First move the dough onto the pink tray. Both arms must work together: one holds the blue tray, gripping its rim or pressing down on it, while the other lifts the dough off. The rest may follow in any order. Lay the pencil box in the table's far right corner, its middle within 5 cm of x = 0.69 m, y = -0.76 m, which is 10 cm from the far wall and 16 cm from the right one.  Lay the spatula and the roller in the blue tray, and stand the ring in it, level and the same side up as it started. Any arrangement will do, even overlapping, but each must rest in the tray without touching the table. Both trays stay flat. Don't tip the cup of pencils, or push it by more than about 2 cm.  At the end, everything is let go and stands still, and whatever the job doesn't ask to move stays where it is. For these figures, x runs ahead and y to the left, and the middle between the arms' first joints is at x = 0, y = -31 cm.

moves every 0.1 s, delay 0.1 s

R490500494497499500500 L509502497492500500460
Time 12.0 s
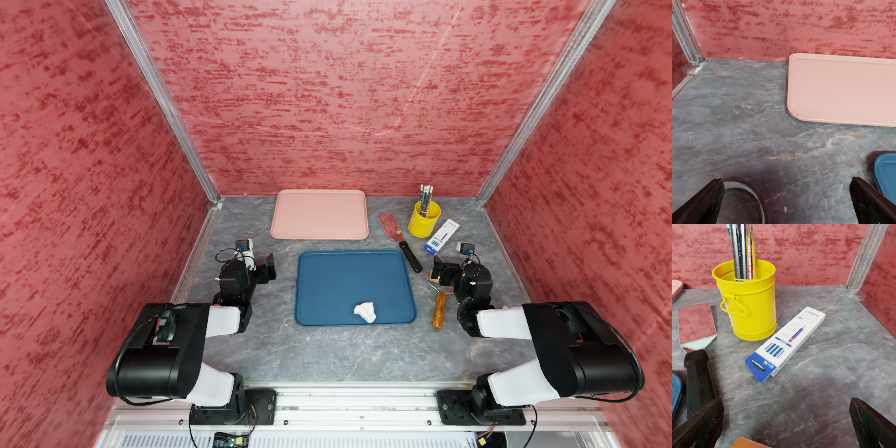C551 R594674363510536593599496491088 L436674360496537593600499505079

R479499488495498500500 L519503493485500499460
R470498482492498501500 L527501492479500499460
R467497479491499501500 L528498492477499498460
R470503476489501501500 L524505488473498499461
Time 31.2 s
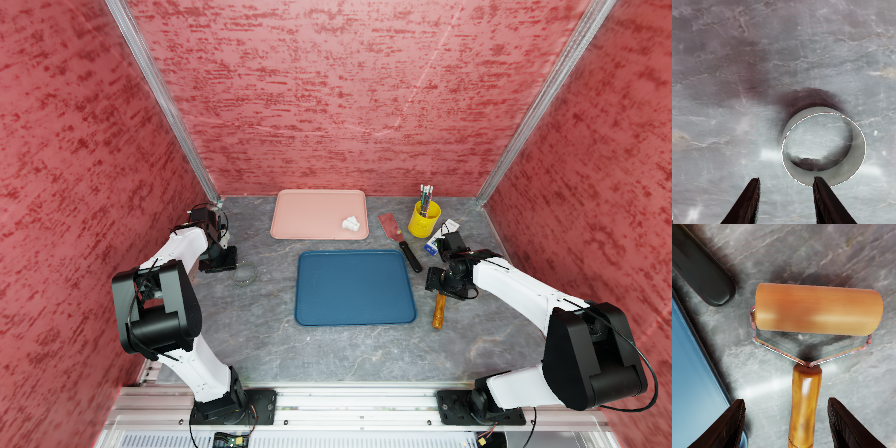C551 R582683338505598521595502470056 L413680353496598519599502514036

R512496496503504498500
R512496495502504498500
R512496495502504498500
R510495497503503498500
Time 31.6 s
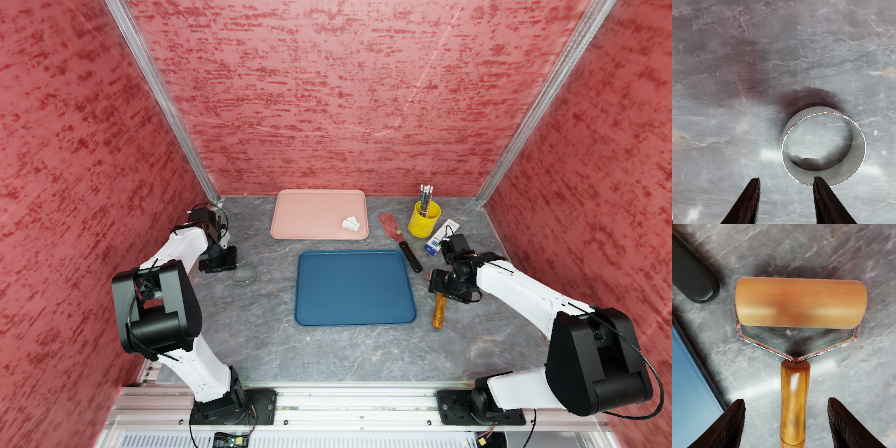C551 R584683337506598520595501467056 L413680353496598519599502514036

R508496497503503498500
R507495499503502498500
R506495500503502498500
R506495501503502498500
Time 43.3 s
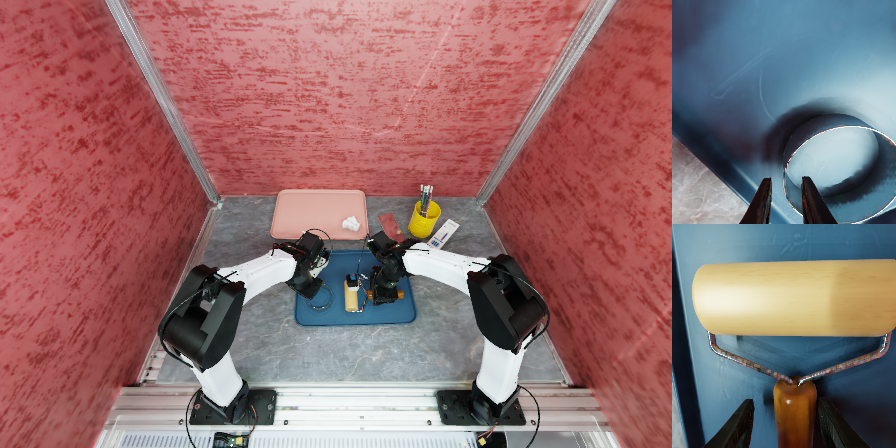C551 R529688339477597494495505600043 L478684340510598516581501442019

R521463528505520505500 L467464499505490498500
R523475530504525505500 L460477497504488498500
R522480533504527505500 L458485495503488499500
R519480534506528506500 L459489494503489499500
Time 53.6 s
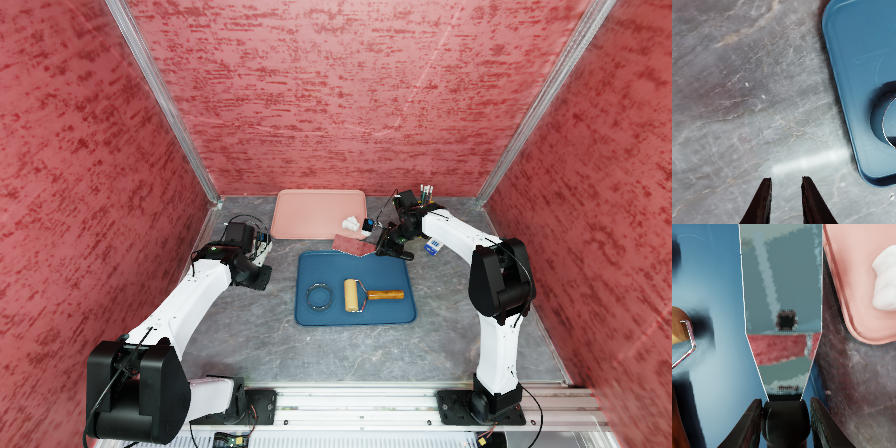C551 R532678373454589508515498599031 L445668338508594532596502472019

R475518477495478502490
R480522480494486502490
R483523482494492503490
R487520485494495503490
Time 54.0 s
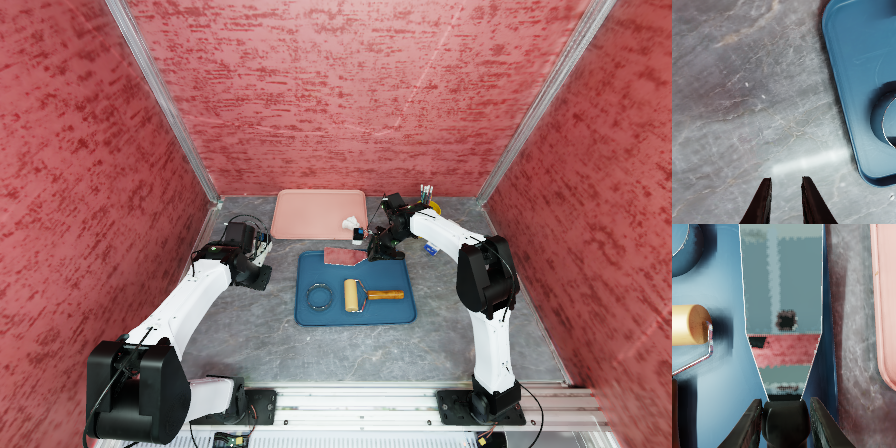C551 R526683369454589500498499600031 L445668338508594532596502472019

R489520487494496503490
R490519490495497503490
R490518490495498503490
R491518488495498502490
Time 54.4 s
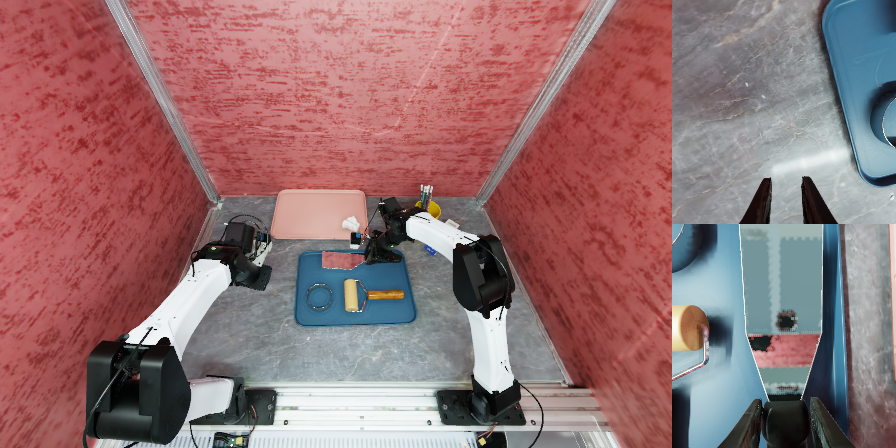C551 R525687369454589500496498600031 L445668338508594532596502472019

R491517488494498502490
R491517489494498502490
R491518489494499502490
R493515489494499502490
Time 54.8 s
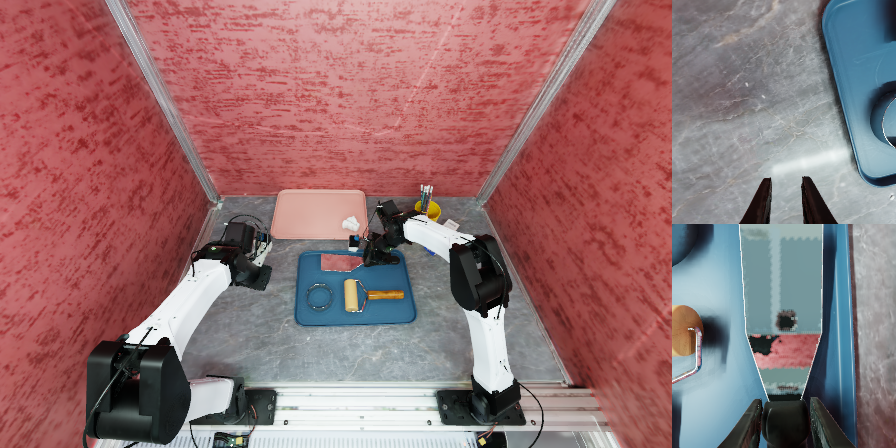C551 R523690369454589499495498600031 L445668338508594532596502472019

R493512489494499502490
R494509489494499502490
R494509489494499502490
R494508488494499502490
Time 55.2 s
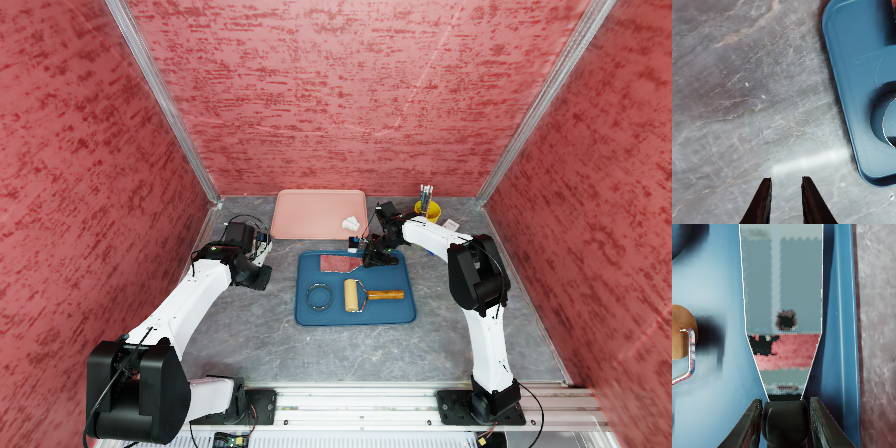C551 R523690369454589499495498600031 L445668338508594532596502472019

R495509488494499502490
R495508489494499502490
R497505492495500501490
R499502495497500501490
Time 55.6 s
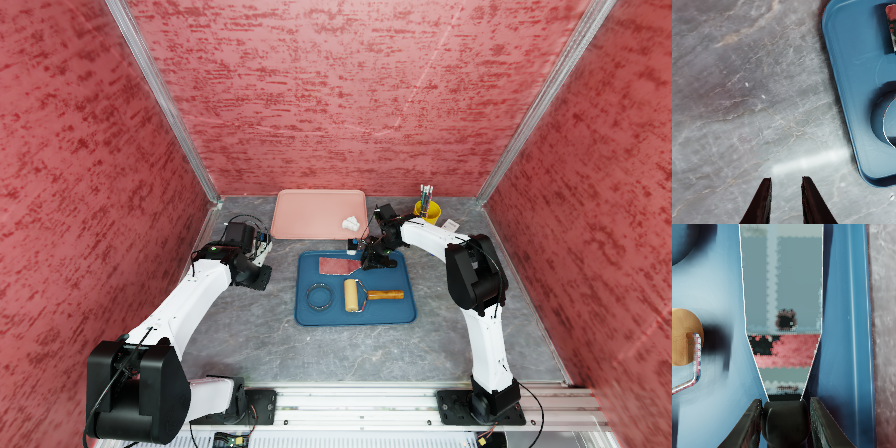C551 R522692367452588497494501600031 L445668338508594532596502472019

R499502496
R499502496
R499502497
R499501497
R499501497
R500501497
R500502498
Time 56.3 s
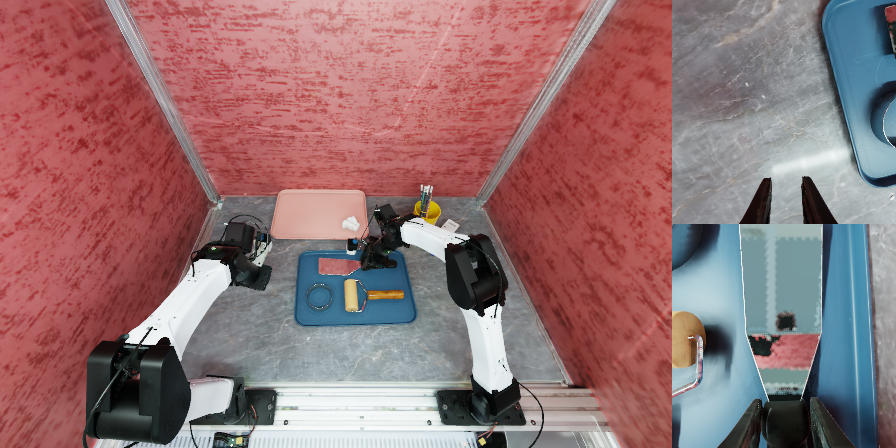C551 R522692367451587496494502600031 L445668338508594532596502472019

R501502498
R501502499
R501502499
R501502499
R501502499
R501502499
R501502499
R501501499
R501501499500500499517
R501501499500500499517
R501501499500500499516
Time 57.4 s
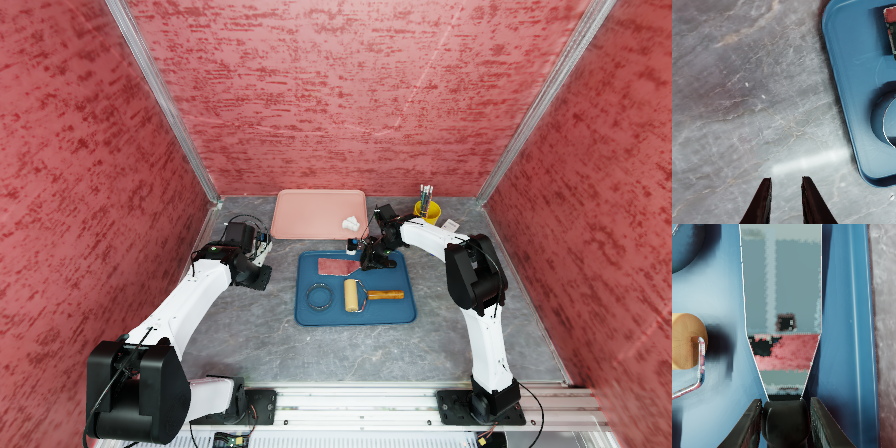C551 R521693366451587494494504600046 L445668338508594532596502472019

R502498503
R502494505503501499500
R502494505503501499500
R505480505503501499500
R509466505503501499500
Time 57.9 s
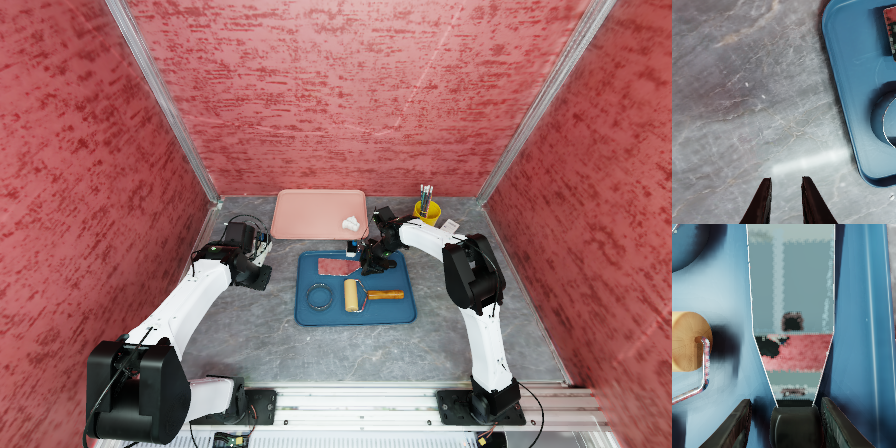C551 R521694365452587492494506600047 L445668338508594532596502472019

R516457506504503500519
R521448509505505500519
R523451513509512502510
R523460515510519502500
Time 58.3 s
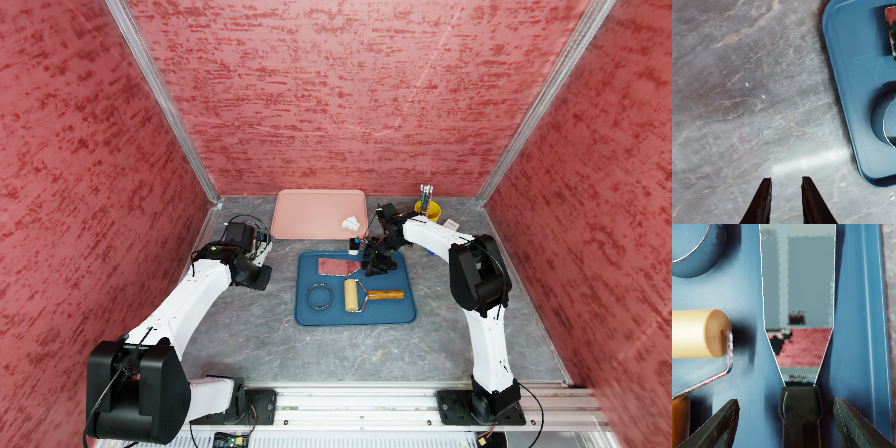C551 R526684364451587495500506600065 L445668338508594532596502472019

R523473513510524502500
R522480516511527502500
R522483523513529503500
R523481528514530503500
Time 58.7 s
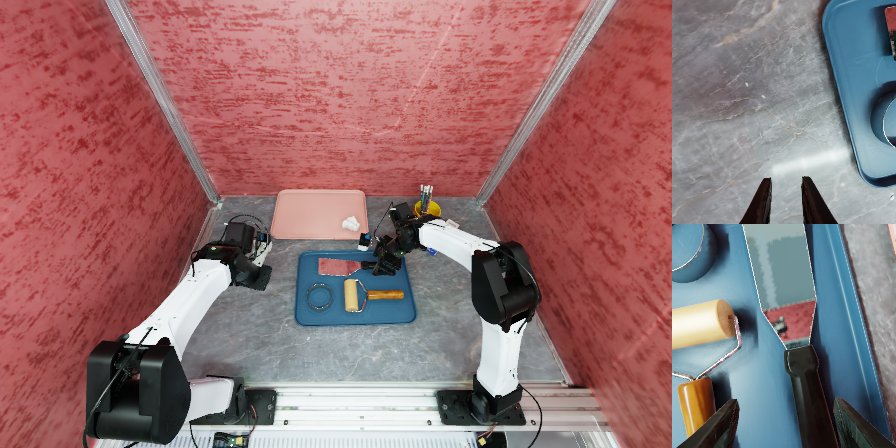C551 R532683362452588505520505598065 L445668338508594532596502472019

R523478531516530503500
R523476531516531503500
R522476529516531503500
R521476529516531504500
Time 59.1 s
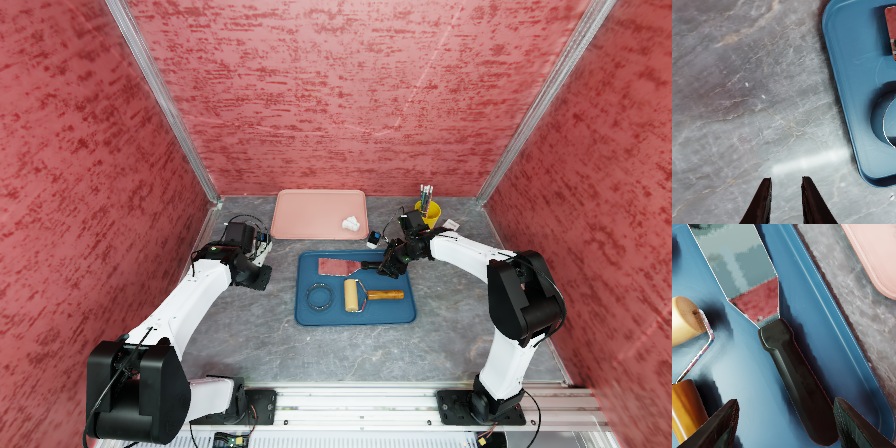C551 R539683363456587522545500589065 L445668338508594532596502472019

R521477529517531504500
R522477529517532503500
R523476529517532503500
R523474529517532503500
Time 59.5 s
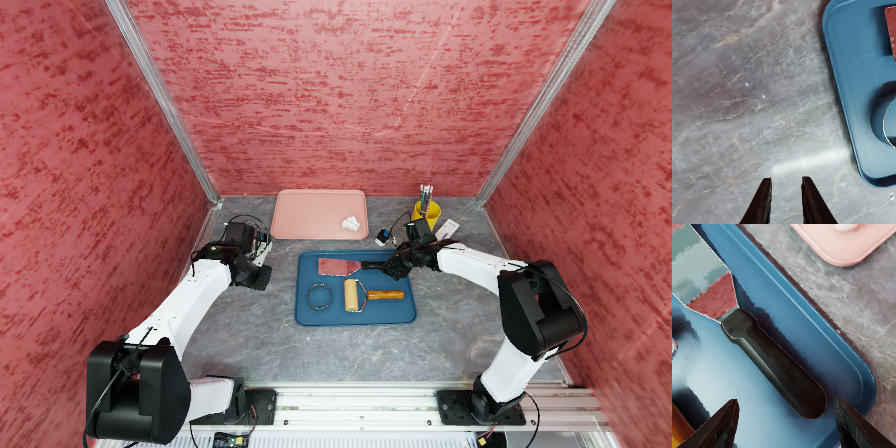C551 R546684365465585538568495573065 L445668338508594532596502472019

R523474528518532503500
R523474527518531503500
R522474525518531504500
R523474525518531504500
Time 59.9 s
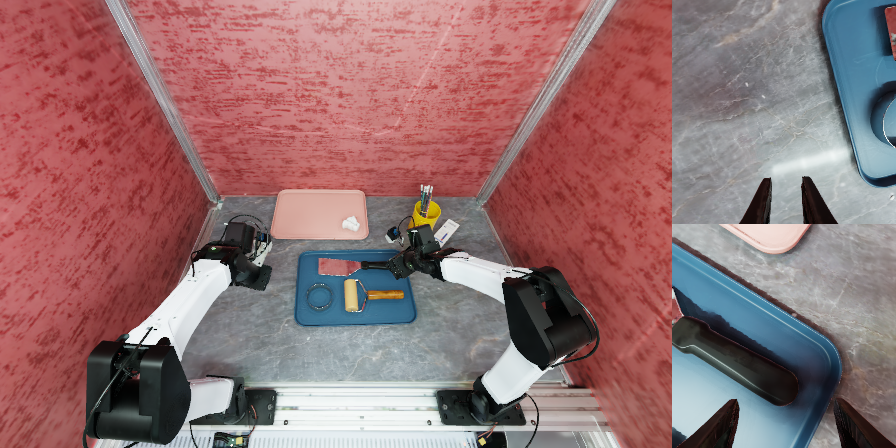C551 R552684367478583552585491551065 L445668338508594532596502472019

R524473525518532504500
R525473525518532503500
R526473524518532503500
R528474522518532503500
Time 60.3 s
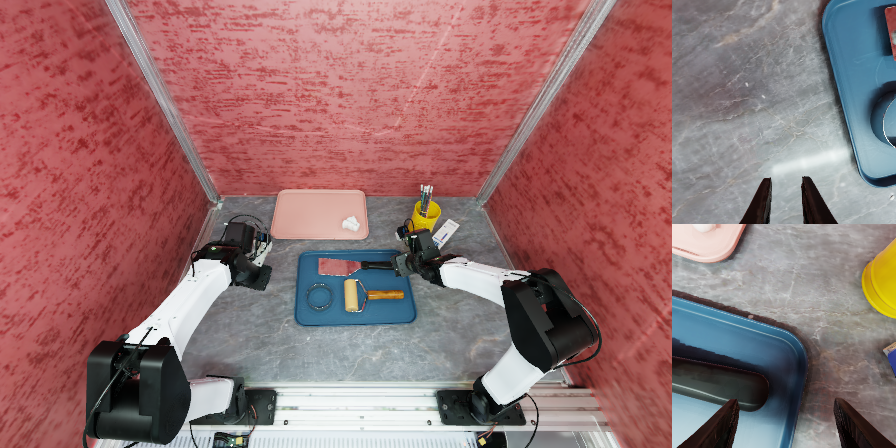C551 R559684369493579561596489525065 L445668338508594532596502472019

R530477520518532503500
R531479519517532502500
R531480519517532502500
R531483518516532502500
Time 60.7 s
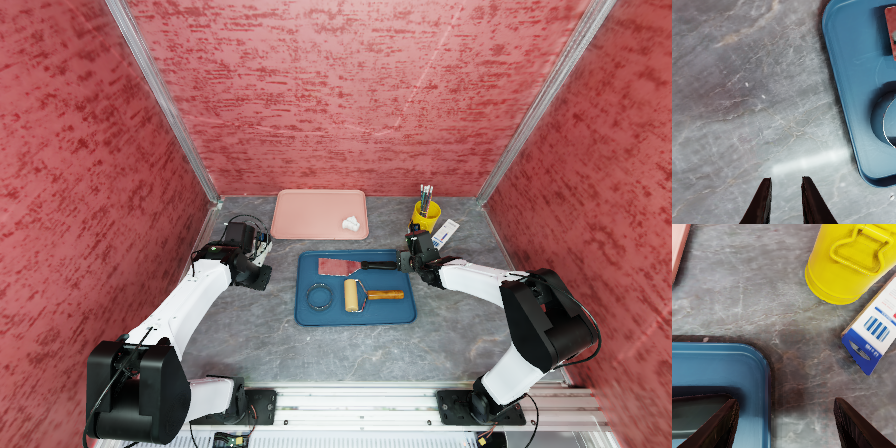C551 R567682371510574567599489497065 L445668338508594532596502472019

R532486518515532501500
R533486518515532501500
R525482518514525501500
R525480517514523501500
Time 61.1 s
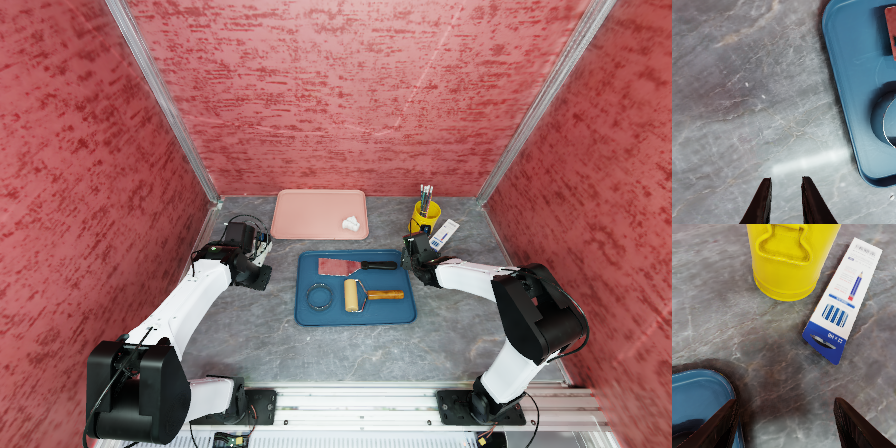C551 R574684372526570566596491472065 L445668338508594532596502472019

R524481516513521500500
R524484515512521499500
R523485514511518499500
R522485513510517498500
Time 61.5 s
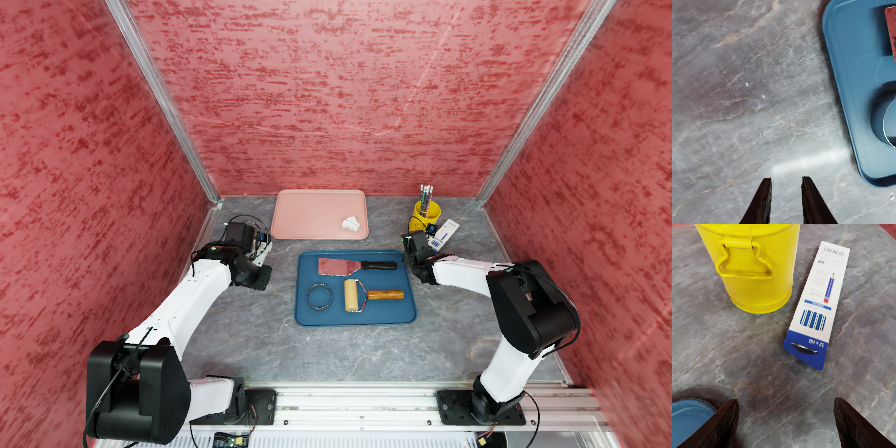C551 R577684373535568565591494458065 L445668338508594532596502472019

R522484512510517498500
R521483513510517498500
R521484512510517498500
R521485511509517498500
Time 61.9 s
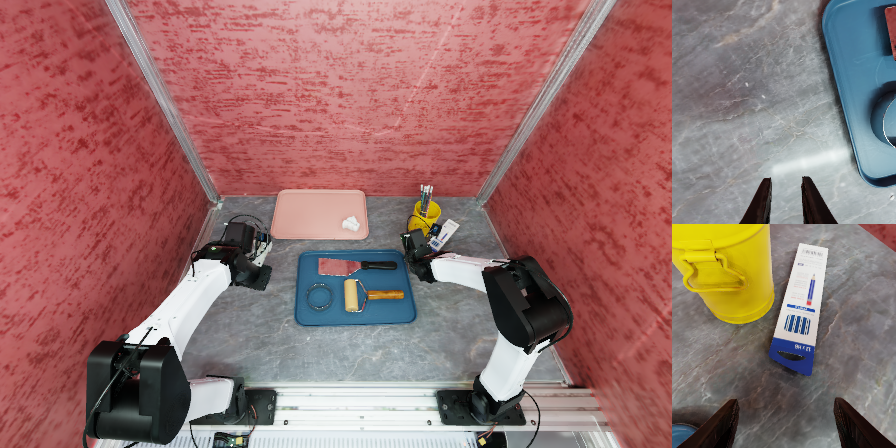C551 R580684374541566562585496448065 L445668338508594532596502472019

R519485510509514498500
R516485509508510497500
R514485509507508497500
R512485509507506497500
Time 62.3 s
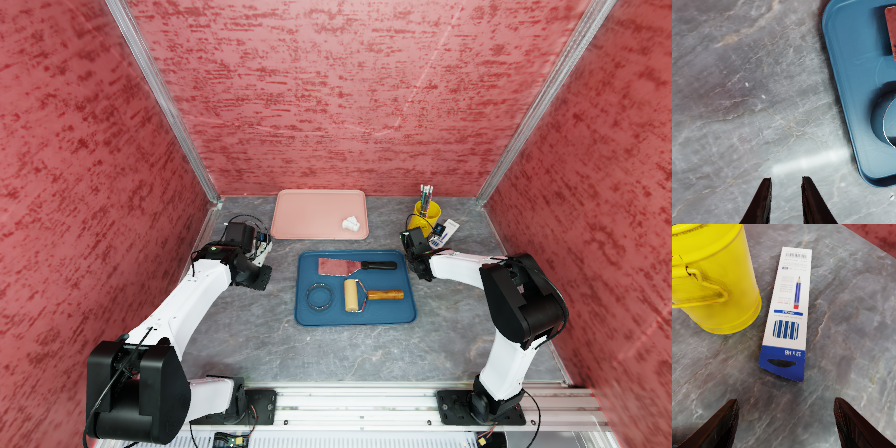C551 R582684374545566560582497442065 L445668338508594532596502472019

R511485509507506497500
R511484510507505497500
R509485510507505497500
R506489508505503498500
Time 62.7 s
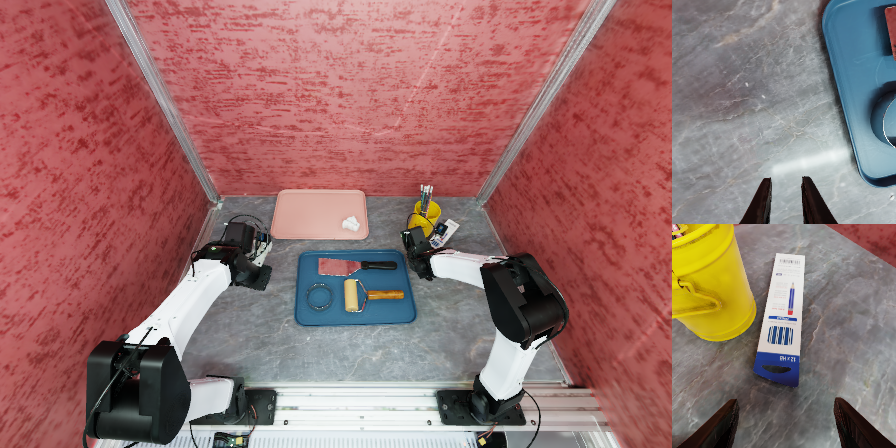C551 R584682375548563561580497439065 L445668338508594532596502472019

R502493505504502499500
R500497502
hold
hold
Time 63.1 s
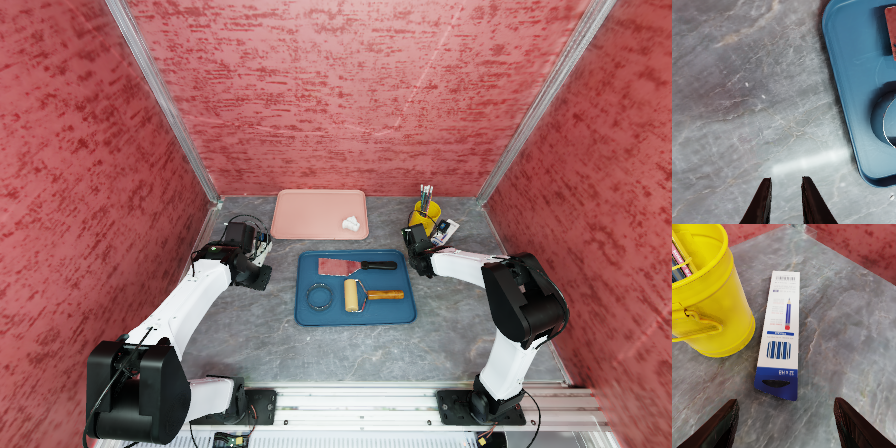C551 R585680376550560562578498438065 L445668338508594532596502472019

hold
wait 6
R504509508
R509518517
R513523523
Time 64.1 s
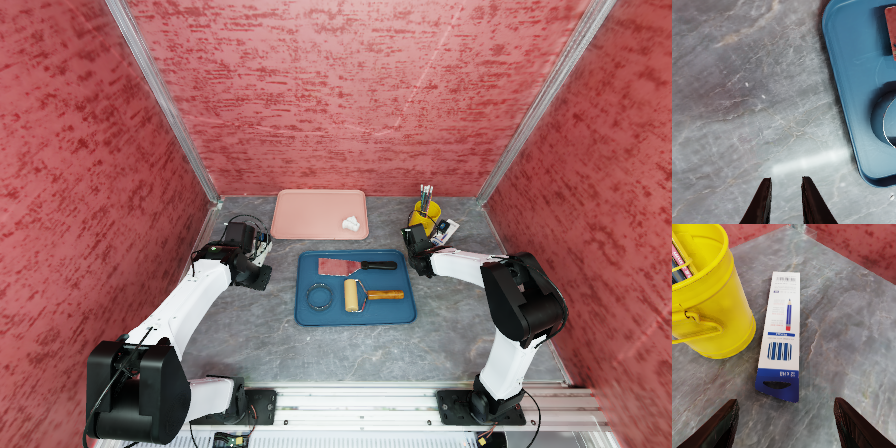C551 R587684379551560561577498437065 L445668338508594532596502472019

R514523524
R511518524501497501500
R508515524501496501500
R506513519500496501500
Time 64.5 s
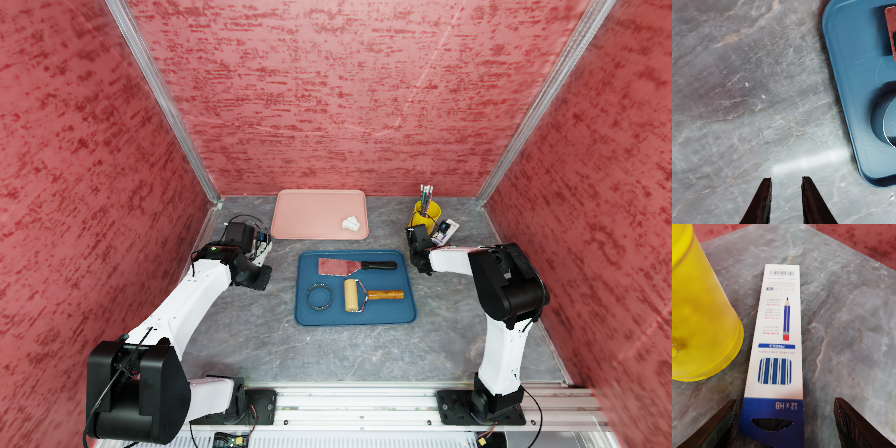C551 R591690384552560560577498436065 L445668338508594532596502472020

R506512515500496501500
R502506510500497501500
R499501508501497501500
R498499506501497501500
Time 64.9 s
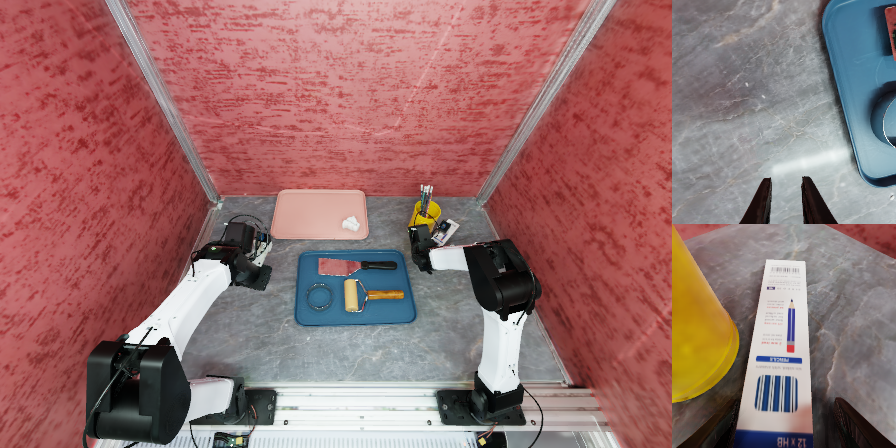C551 R593694387552560561577498436065 L445668338508594532596502472020

R497499504500497501500
R498500503
R498501502
R499500502499498501471
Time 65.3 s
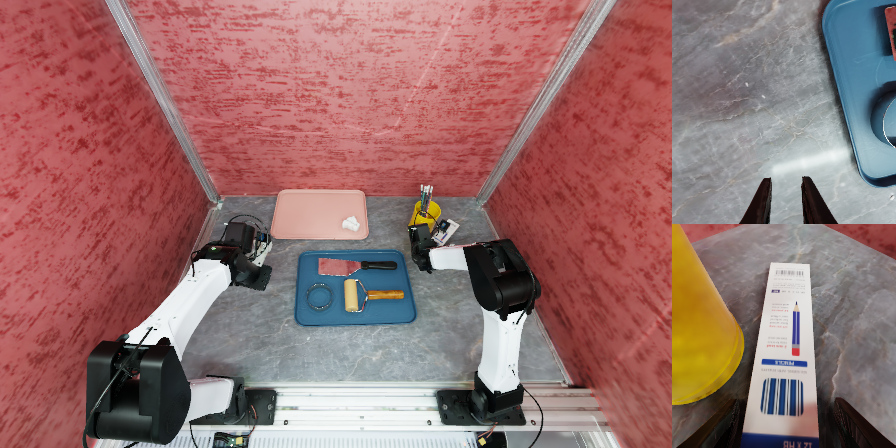C551 R592693388551561561578498438065 L445668338508594532596502472020

R500500501500499501471
R500499501500500500485
R500499500500500500490
R500499500500500500490
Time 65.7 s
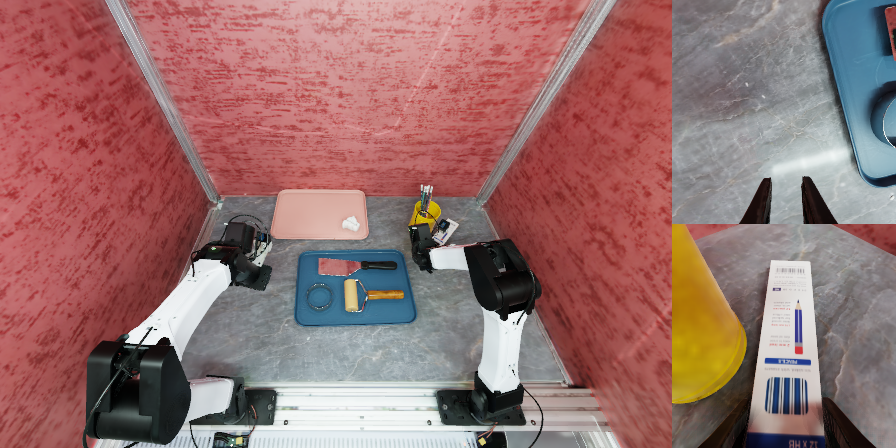C551 R592694388550561562579498438047 L445668338508594532596502472020

R500499500500500500490
R501490496
R502481492
R509470482
R517459474
R516465477
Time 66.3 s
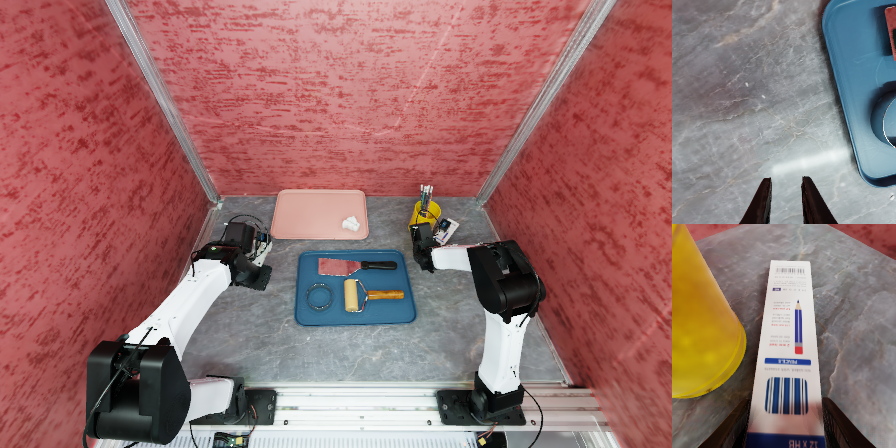C551 R594689385549562562579498439047 L445668338508594532596502472020

R510477486
R503493492
R500502491
R500501492
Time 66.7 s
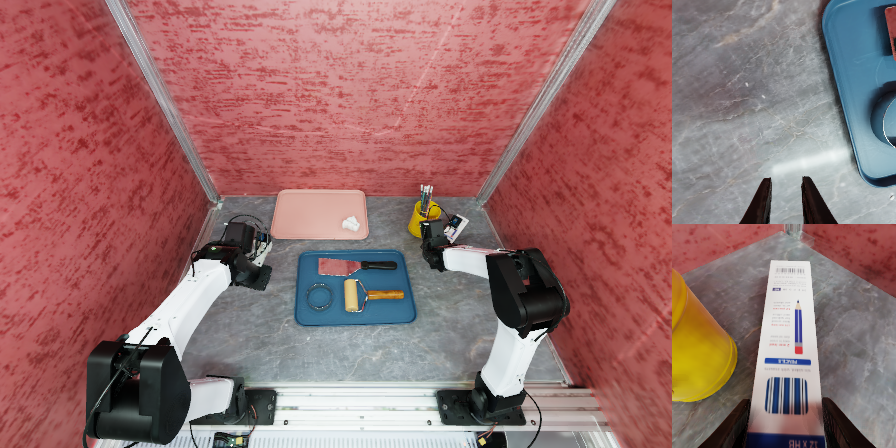C551 R596683383549561562579500438047 L445668338508594532596502472020

R500501492
R500499494
R500496496
R500493499
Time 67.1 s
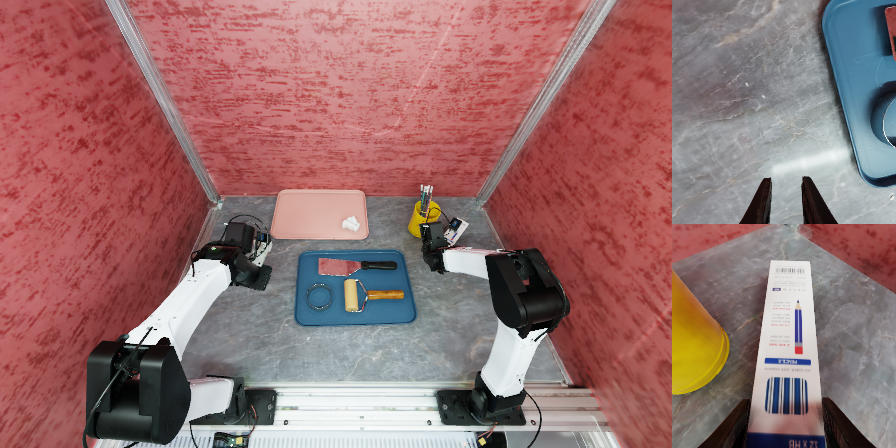C551 R597685381550562561579497438047 L445668338508594532596502472020

R500493501
R501496501
hold
hold
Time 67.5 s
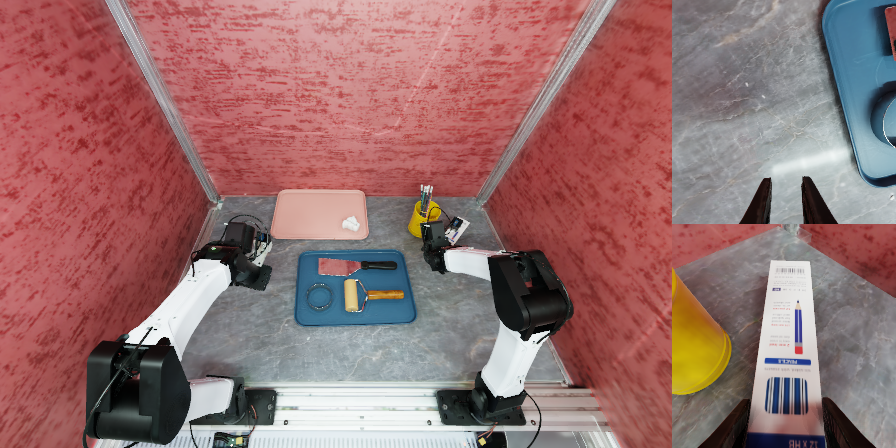C551 R597683381549561561579498438047 L445668338508594532596502472020

hold
R512499505501496500490
R523498510501492500490
R533496516501488500490
R537492522502486501490
R532490528503482501490
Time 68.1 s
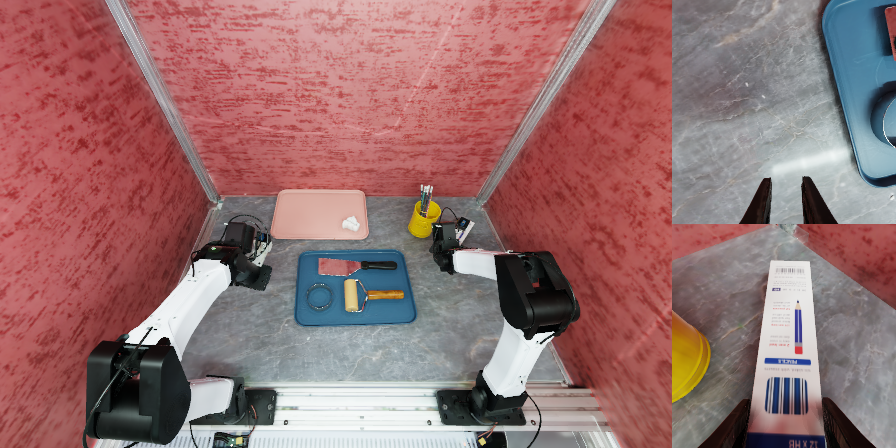C551 R608684383547563562581496442047 L445668338508594532596502472020

R526491532503479501490
R521492538504476501490
R519494544504475501490
R514499550504474501490
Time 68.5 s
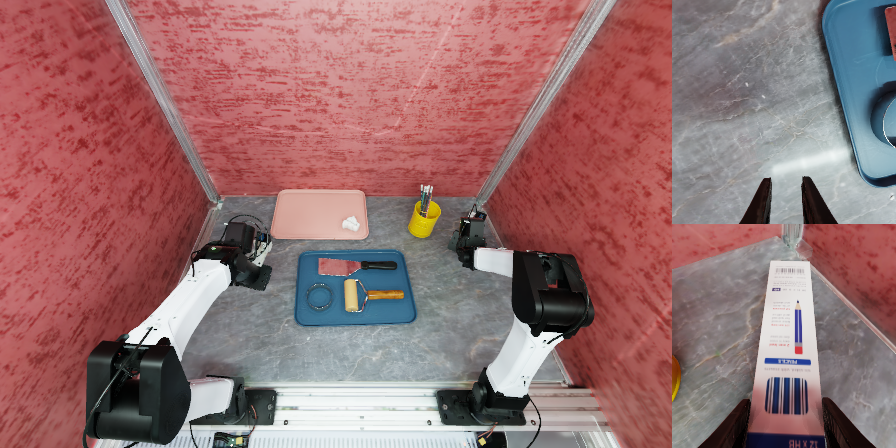C551 R619681390536563569589498455047 L445668338508594532596502472020

R510505551502473501490
R505508551502474502490
R503509550502475502490
R498509535501481502490
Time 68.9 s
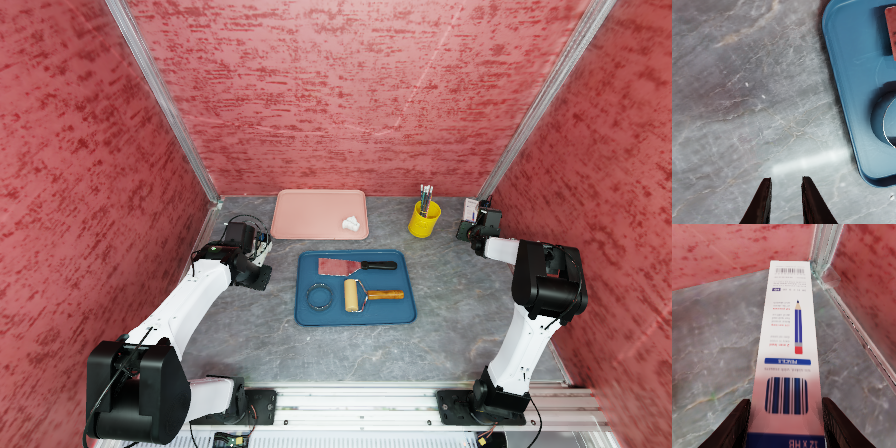C551 R625682405522561576596499473047 L445668338508594532596502472020

R496516528499485502490
R495522523498488502490
R497524525499490502490
R499522518499492502490
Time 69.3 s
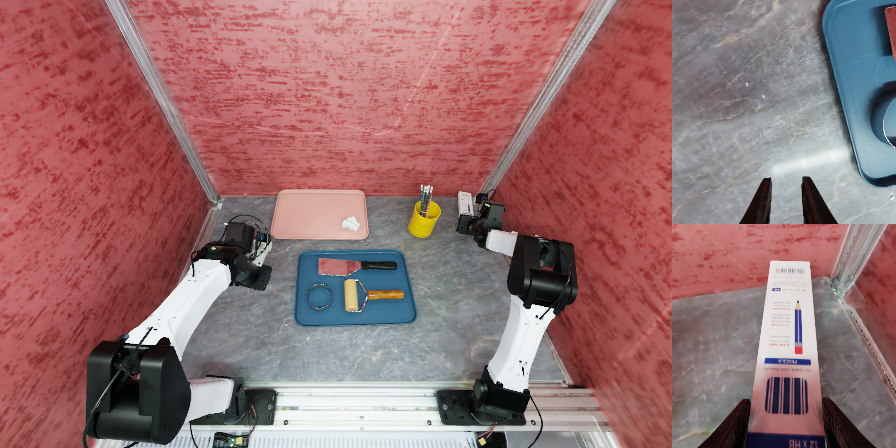C551 R625684413514561578599498483047 L445668338508594532596502472020

R500520513499494502490
R500517512500495502490
R500516513501496502490
R499517512501497502490
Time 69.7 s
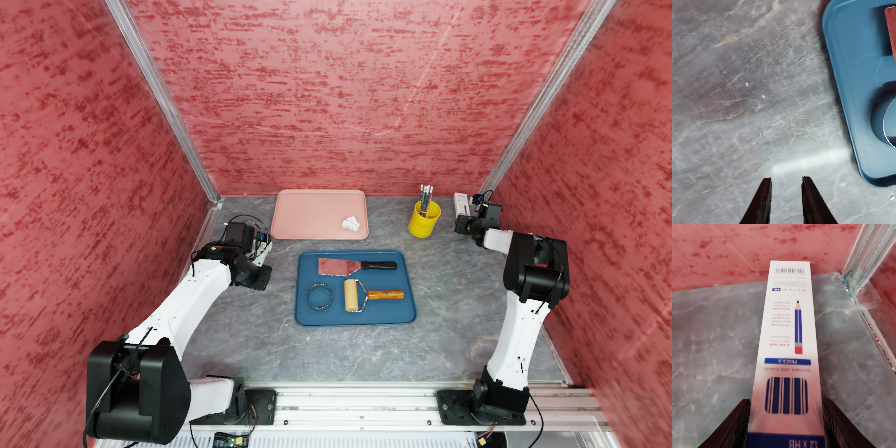C551 R625688415512562577599498486047 L445668338508594532596502472020

R499517511501497502490
R499514512501497502490
R500512514502497502490
R499510513503497502490
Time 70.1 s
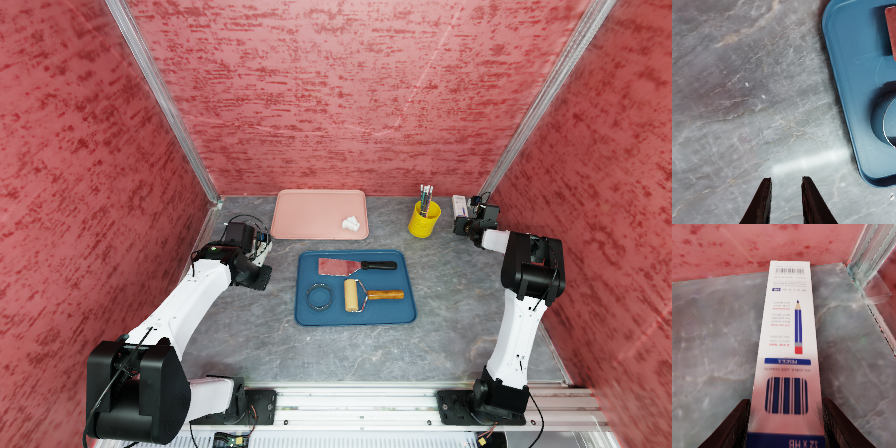C551 R626691416512563577599498486047 L445668338508594532596502472020

R499510510502497502490
R498509508502497502490
R498507508502497502490
R498506508502497502490
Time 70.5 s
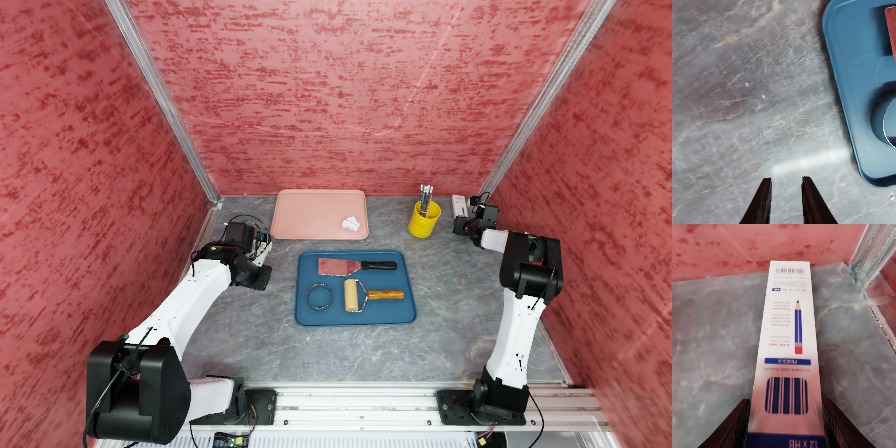C551 R626692417512563577599499486047 L445668338508594532596502472020

R498506508502497502490
R499505507502497502490
R499505504
R499503501
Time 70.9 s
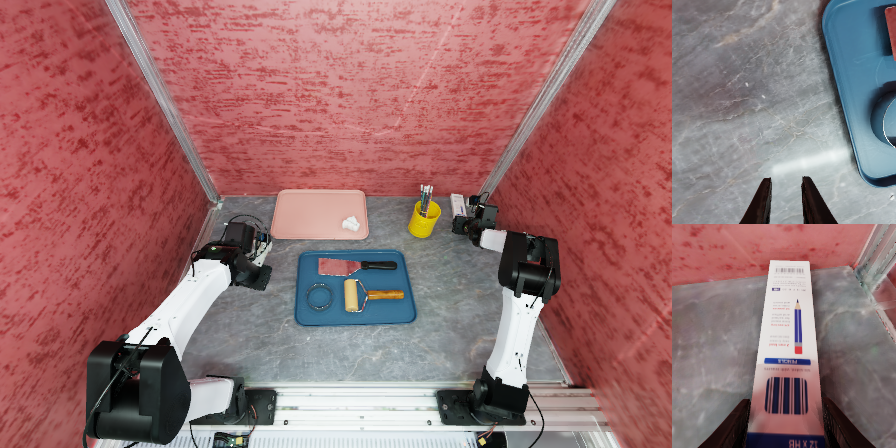C551 R625693419509562578599500488047 L445668338508594532596502472020

R499503499
R499502499
R500502499
R500502499
